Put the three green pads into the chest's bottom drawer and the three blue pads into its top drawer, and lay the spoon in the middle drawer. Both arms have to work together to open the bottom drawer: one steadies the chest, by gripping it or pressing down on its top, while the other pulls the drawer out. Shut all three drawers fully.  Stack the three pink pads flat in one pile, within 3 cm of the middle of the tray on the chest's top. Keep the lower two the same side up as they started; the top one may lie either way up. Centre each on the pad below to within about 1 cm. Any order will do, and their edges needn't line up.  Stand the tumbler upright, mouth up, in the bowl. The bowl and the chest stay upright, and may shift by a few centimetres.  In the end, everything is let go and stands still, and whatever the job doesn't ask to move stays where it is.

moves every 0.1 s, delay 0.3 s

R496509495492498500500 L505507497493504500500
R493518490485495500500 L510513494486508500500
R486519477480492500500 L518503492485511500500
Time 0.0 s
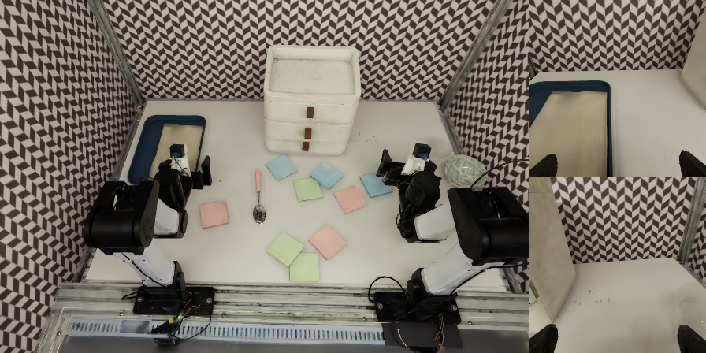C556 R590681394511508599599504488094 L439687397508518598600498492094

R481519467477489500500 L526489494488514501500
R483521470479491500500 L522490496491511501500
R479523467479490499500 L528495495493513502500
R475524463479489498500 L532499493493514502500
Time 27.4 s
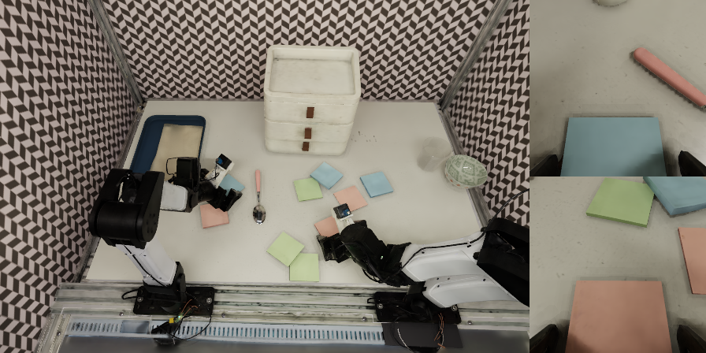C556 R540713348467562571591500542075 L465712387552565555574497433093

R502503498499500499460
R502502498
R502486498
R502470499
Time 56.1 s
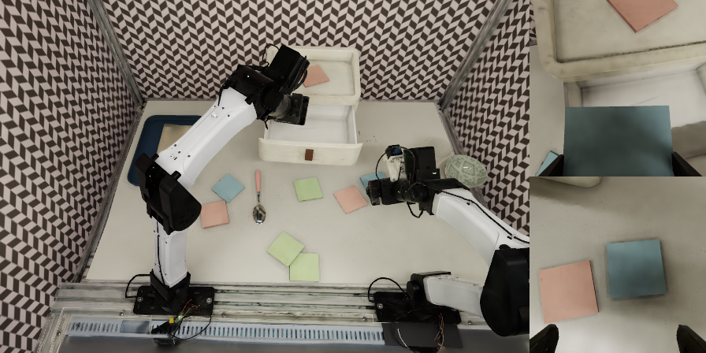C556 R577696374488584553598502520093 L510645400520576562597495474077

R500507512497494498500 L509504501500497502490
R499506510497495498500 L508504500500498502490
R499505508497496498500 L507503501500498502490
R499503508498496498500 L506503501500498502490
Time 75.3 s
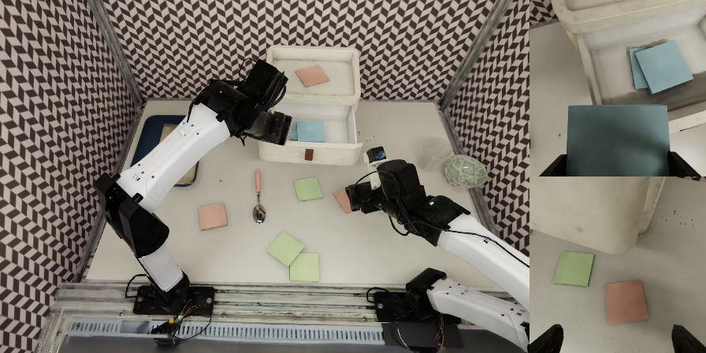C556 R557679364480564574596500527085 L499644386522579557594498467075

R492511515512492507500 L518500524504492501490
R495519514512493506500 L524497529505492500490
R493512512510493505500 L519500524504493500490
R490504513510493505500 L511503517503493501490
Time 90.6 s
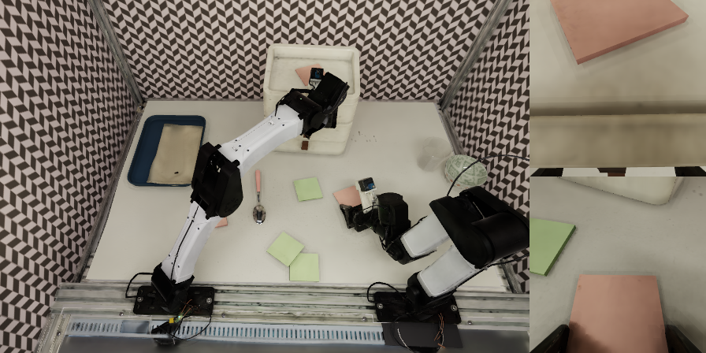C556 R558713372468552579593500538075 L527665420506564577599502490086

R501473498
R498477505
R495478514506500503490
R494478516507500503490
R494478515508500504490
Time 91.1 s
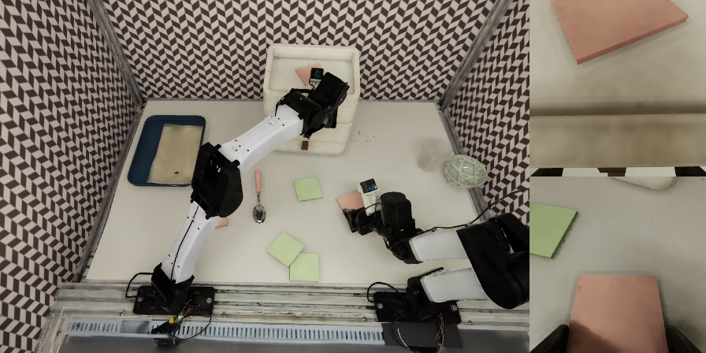C556 R560712367469560574592500538075 L527665420506564577599502490086

R494477516508500504490
R495479514508500504490
R495479514508501504490
R496480513509501504490
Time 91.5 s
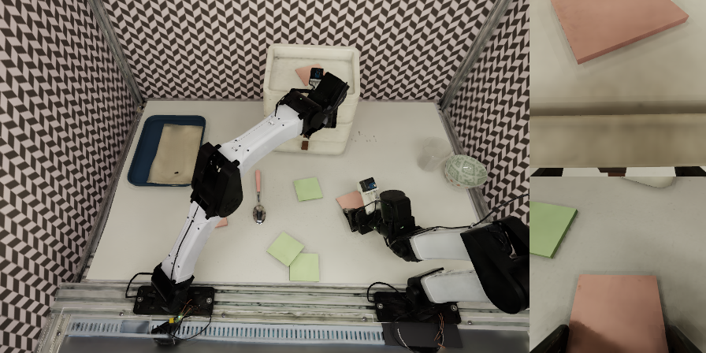C556 R560711368470561573592500538075 L527665420506564577599502490086

R496480513509501503490
R496480512509500503490
R496481511508500503490
R496485509507500503490
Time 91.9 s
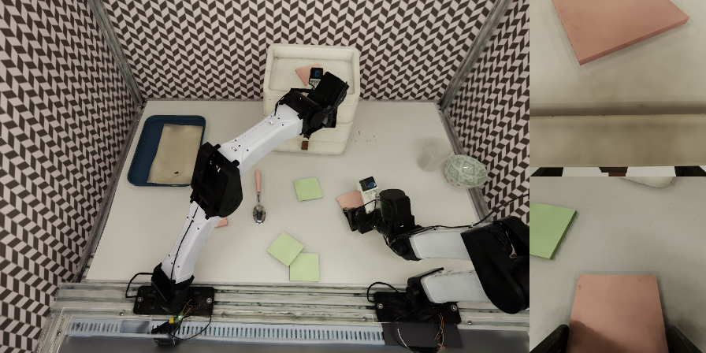C556 R560711368470561573593500538075 L527665420506564577599502490086

R498491506504500502490
R499497502
hold
R500502499
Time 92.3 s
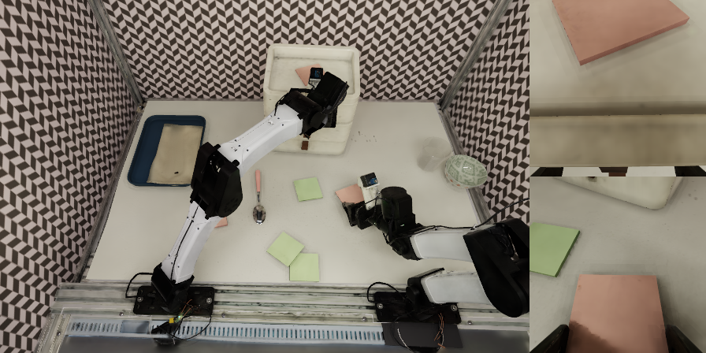C556 R559707371468556577593500538075 L527665420506564577599502490086

R501502499
R501502499
R500502499
R500502499
R500502499
R500502499
R500502499
R500502499
R502509495496500498490 L500498489501500499509
R504515490492500497490 L500496478503499498509
R503503489490501496490 L495495470504498496506
R503487490489501495490 L494491471507497494500
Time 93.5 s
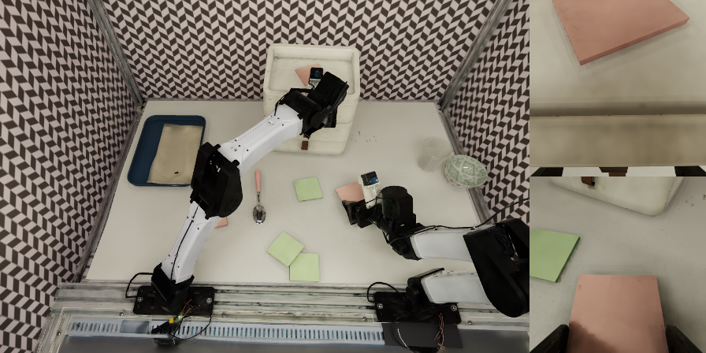C556 R559706371468554578593500537075 L526665420506564577599502490087

R499468498494501497490 L491493473508496494500
R496465502497501498490 L486498477508495495500
R495475500496501497490 L482503479507494497500
R498492495494501496490 L490502487506495497500
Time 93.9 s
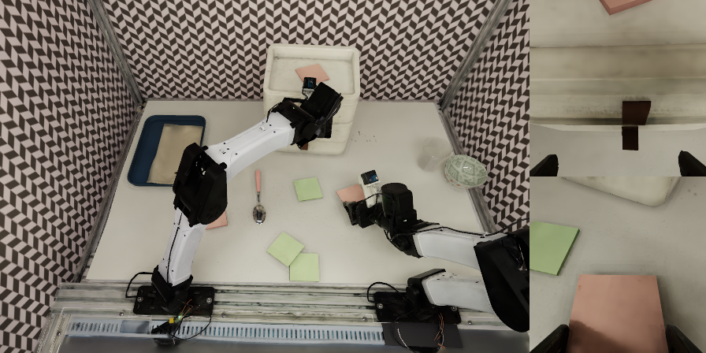C556 R559700372469557576593501537075 L520666409506564576600501491093

R497486499496501497490 L489503486506495498500
R495477503498501498490 L485506482506495498500
R492466508500501499490 L477512474504495499500
R494473506 L485505482504496499500
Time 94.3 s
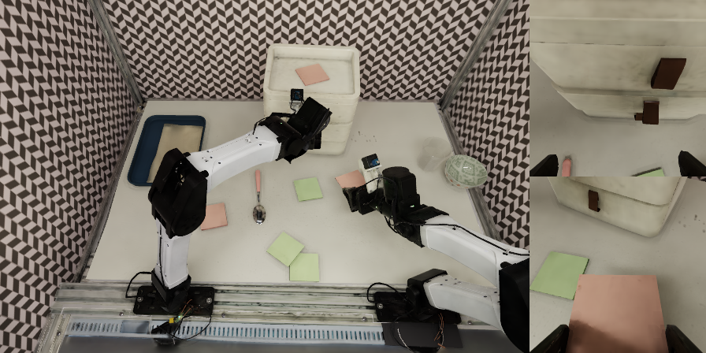C556 R557692373470559575593501537075 L513667403504562579600500495093

R494476505 L486503483505496498500
R493478505499501498490 L484506482505496499500
R490470508 L476515474504495500500
R493477507 L484509482503496500500
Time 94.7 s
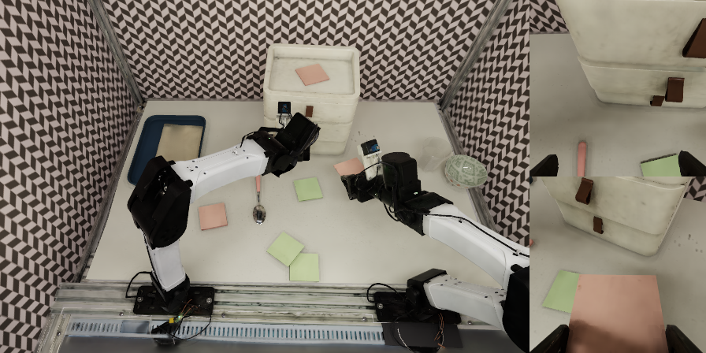C556 R554681377469557576593501537075 L505670396501561579600500499093

R493479508 L485508483504496499500
R493481508498501498490 L483509481504495499500
R489474512 L475516474503495501500
R492479508 L483511481503496501500
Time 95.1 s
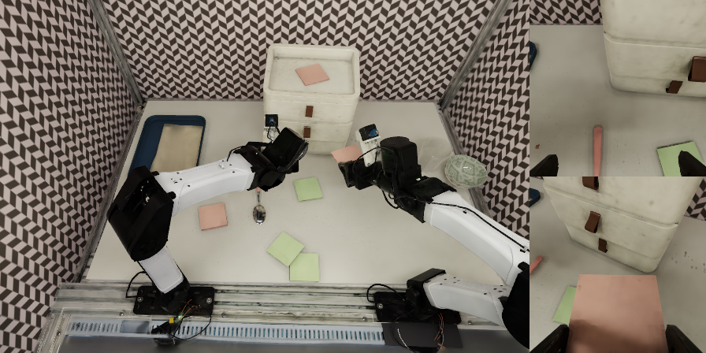C556 R551670380469555577593501537075 L497673389498560580600500502093

R492479509500501499490 L483510483504496501500
R491481511 L481512481504495500500
R488475516 L474518475503495501500
R491480512 L482512482503496501500
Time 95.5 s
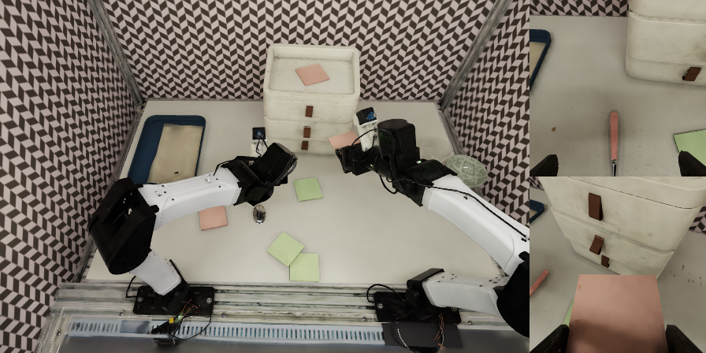C556 R548661385469554578593501537075 L489677382496560580600501505093

R491481512 L482512483503496501500
R491483514499501498490 L480514481504495501500
R488478521 L473520475503495502500
R491484515 L480514482503496502500
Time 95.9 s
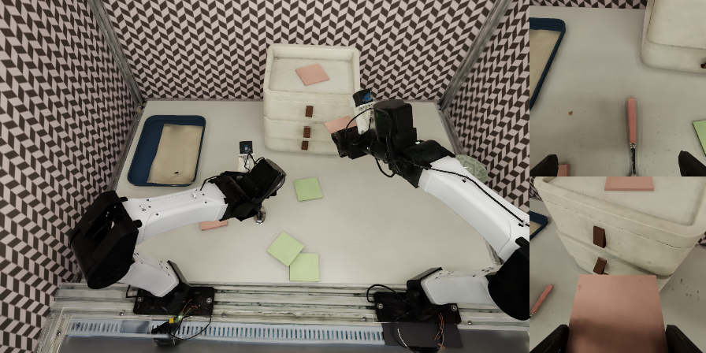C556 R545653390469554578593501537075 L481681375493559580600500508093

R492485517 L480513484503495501500
R492488521499501498490 L478516483503495501500
R489484529 L472522477503495502500
R490488535 L470525478503495502500
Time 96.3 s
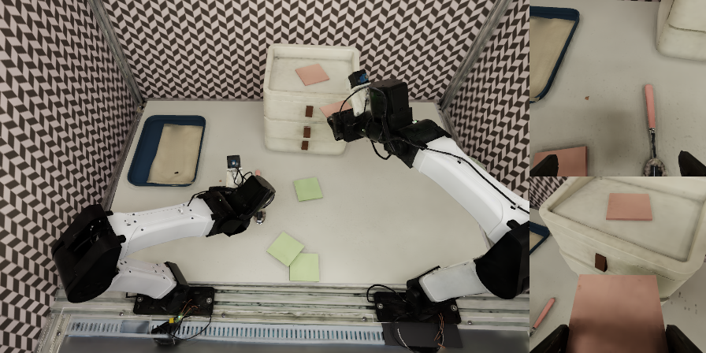C556 R542645397469553579593501536075 L474686369491558581599500511093

R493493536 L471524481504494502500
R494498534499501499490 L474523484504494501500
R498503524 L482515490504496501500
R497506519 L488512495503497501500
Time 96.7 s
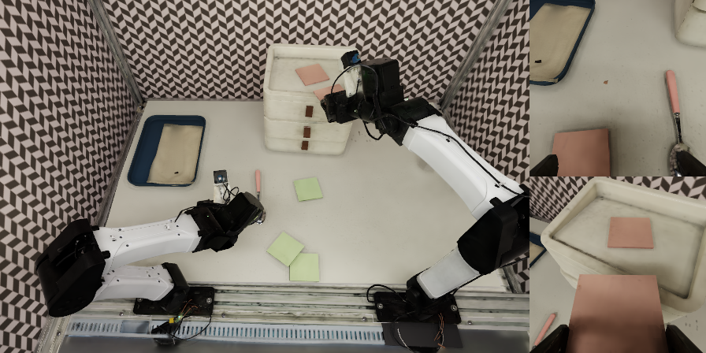C556 R537639408469552580593501536075 L464694361488558581599500515093

R496505517 L491511500503497502500
R495503518 L491513500502497503500
R496505516 L491513500502497503500
R497506513 L491511501502497503500
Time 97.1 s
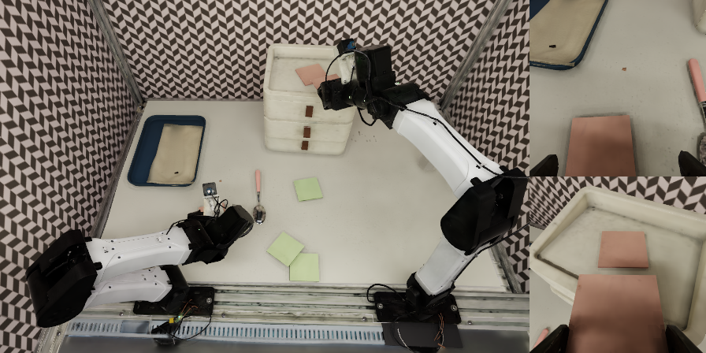C556 R537639416470553580594501534075 L459698358487557581599499517093

R497506510 L492509501502497503500
R498505510 L492509501502498504500
R498505510 L492509501501498504500
R498505510 L491509501501498505500
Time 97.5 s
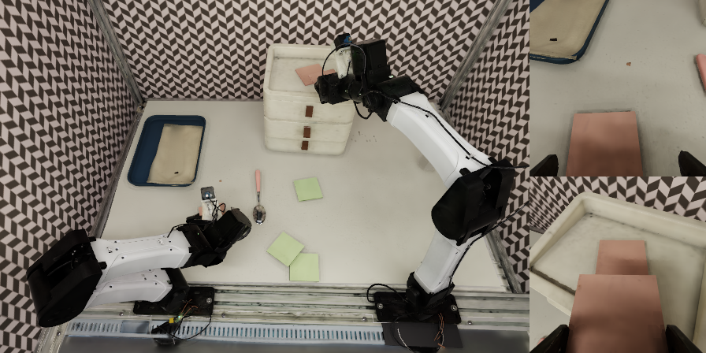C556 R536640421470552580594502534075 L457702358486556581598498518093

R498505509 L493507501501498505500
R499505505 L495506500501499505500
R500505503 L495504500500499505500
R500505501 L495503500500499505500
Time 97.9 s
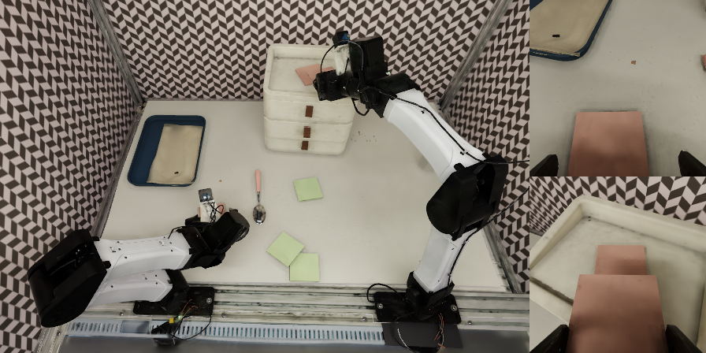C556 R535640424470552580594502534075 L456703358485556582598497520093

R500505502 L495503500500499505500
R500505502 L495503500500499505500
R500504502 L495503500500499505500
R500504501 L496501500501500504500
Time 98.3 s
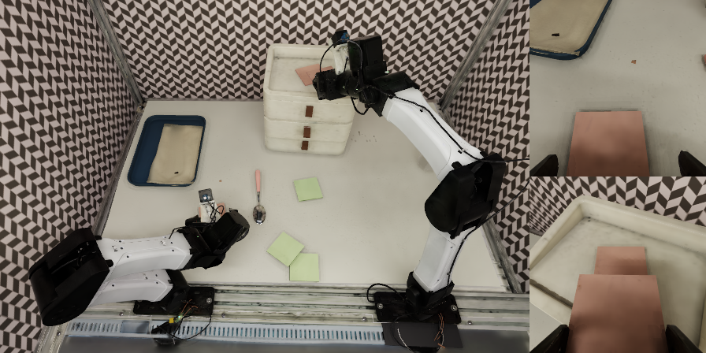C556 R535640424470552580594502534075 L456704358485556582598497520093

R500503501 L497501500
hold
hold
hold
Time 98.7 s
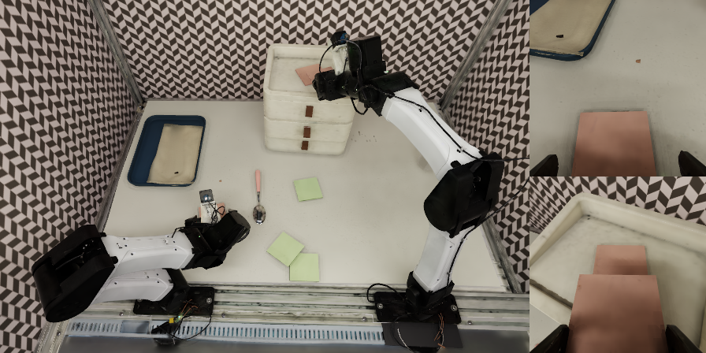C556 R535641424470553579594501535075 L455705358482555582598501520093

hold
hold
hold
R496502509 L501508503500499498500
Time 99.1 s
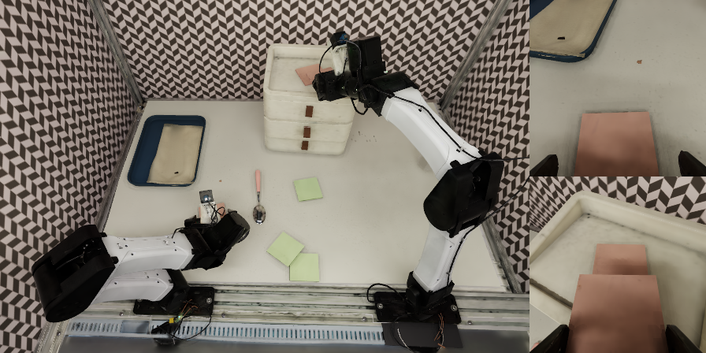C556 R535641424470553579594500535075 L455704358482554582598502520093

R493505519499501500490 L501517506501499497500
R490507527 L499522506
R489511528 L501520506501500498500
R491513525 L505509506501501496500
R492511522 L509502506502502495500
R495508517 L507500503500502496500
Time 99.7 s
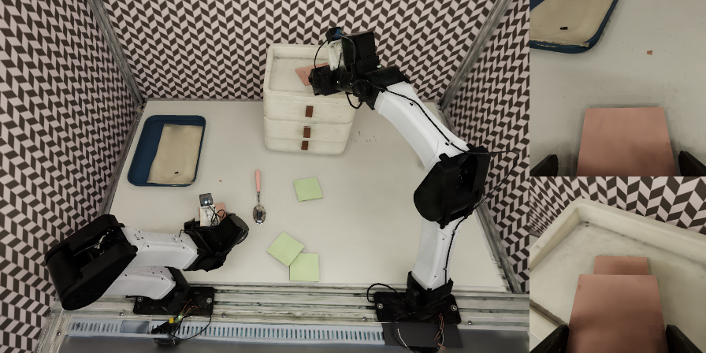C556 R532642432470553579594500535075 L452712359478555581597506523093

R496508513500500500490 L505502501499502498500
R497508509 L504503500498502498500
R497507508 L504503500498502498500
R497505508 L504504499498502498500
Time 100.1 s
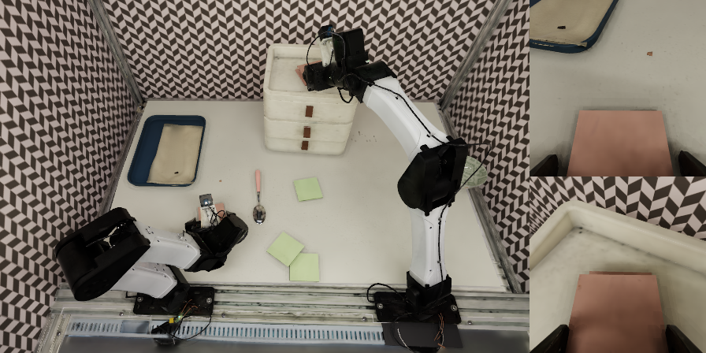C556 R530645439471554579594500535075 L453711360479553582597502523093

R497504506 L503503499
R498506505 L502503499
R498506504 L501502499
R498508505
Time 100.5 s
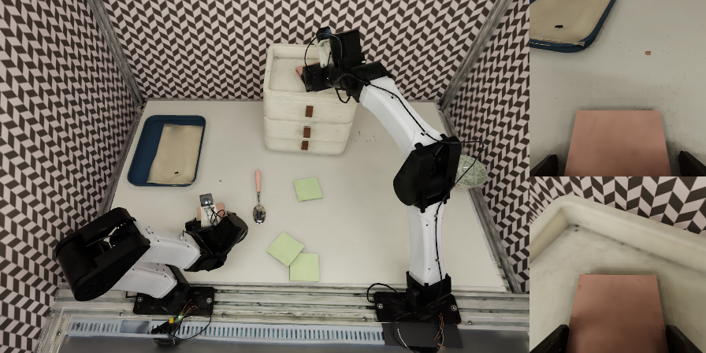C556 R529648441471555578594500535075 L453712360480554582597502522093

R499509504
R499509503
R499508502
R499509502
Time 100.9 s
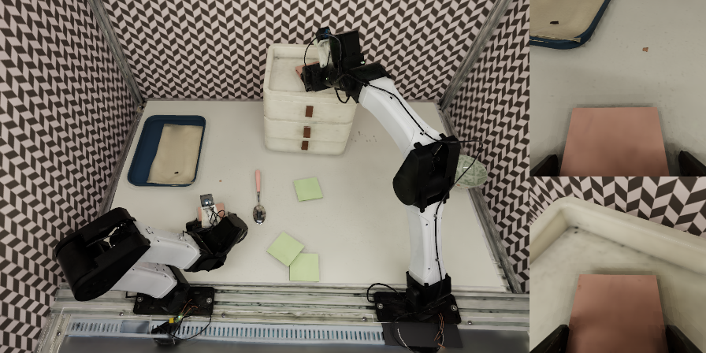C556 R529649442470554579594500535075 L454712360482555582598501521093

R499509501
R500507501
R500502501
hold
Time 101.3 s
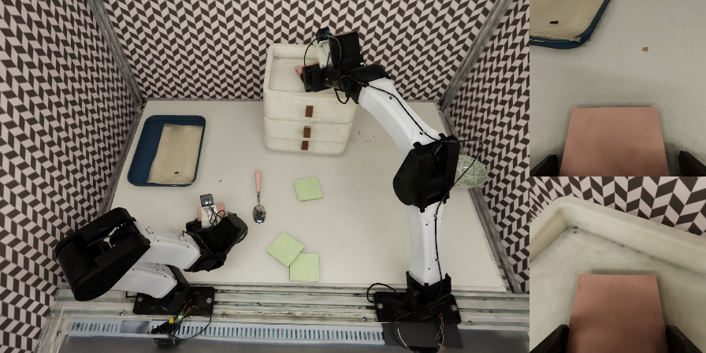C556 R529650442470554579594500535075 L454712360482555582598501521093

hold
hold
hold
hold
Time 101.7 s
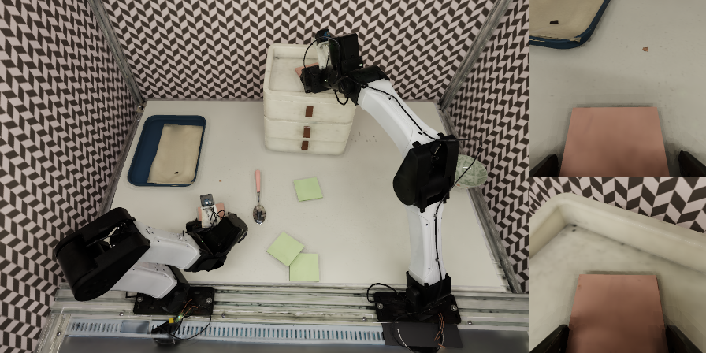C556 R529650442470553579594500535075 L454712360482555582598501521093

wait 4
R500502499499500500519 L500500500500499500460
R500502499499500500519 L500500500500499500460
R500502499500500500518 L500500500500500500460
L500500500500500500460
L500500500500500500460
R500495500
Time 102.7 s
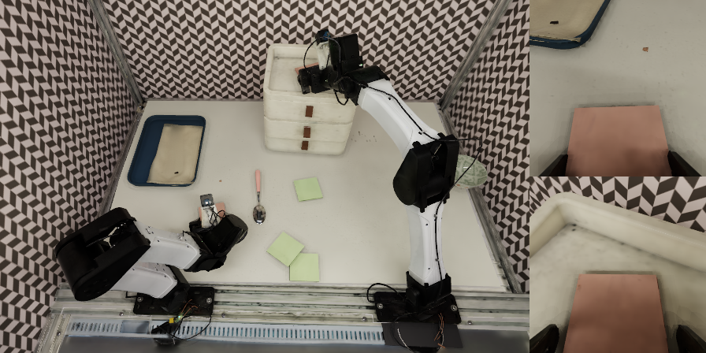C556 R529651442470554579594500535093 L454712360482555582598501521076

R504490490497501498500 L497502498498500502490
R509485481493502497500 L495505495496500504490
R510475471493503497500 L494497494495501506490
R508466464495505498500 L494490493494502507490
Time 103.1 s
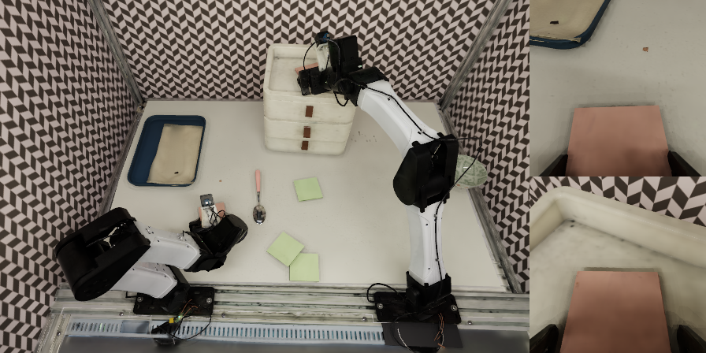C556 R529652442470554579594500535093 L454712360482555582598501521076

R508468467497505498500 L495488494494502506490
R504463463500505500500 L506479503497506504490
R500461459502505501500 L515473511499509502490
R499464456502505502500 L521467516501511500490
